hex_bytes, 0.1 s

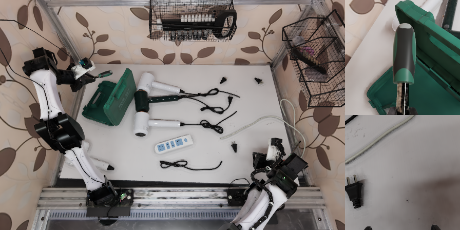R 370 861 254, -1 72 69, 98 16 -15, 48. L -365 697 552, 57 69 46, 43 23 -87, 10. Camera 946, -1 88 47, 100 2 0

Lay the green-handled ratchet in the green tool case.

7DC84D7E67AA7CC86279C77C82581C8147F87ACFFF
